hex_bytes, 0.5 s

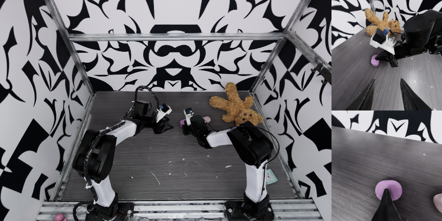R 125 835 571, -31 53 79, 93 0 36, 0. L 24 735 495, 84 47 25, 34 -12 -93, 54. Camera 879, 1 78 62, 100 -1 0

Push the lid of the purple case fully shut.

790803844800800800FF98008008008008008006BE
